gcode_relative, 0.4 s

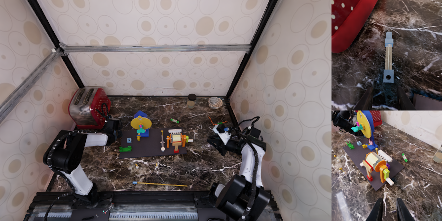R 241 -291 205, 56 69 -46, 78 -63 -1, 19. L 396 279 34, 65 23 -73, 32 -95 -1, 35. Camera -127 -56 885, 64 -1 -77, -1 -100 0

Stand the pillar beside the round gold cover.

T1 G91 G1 X0.0 Y0.0 Z0.0 A0.0 B0.0 C0.0 S18.8
T2 G91 G1 X7.4 Y2.4 Z-7.6 A0.0 B0.0 C0.0 S36.1
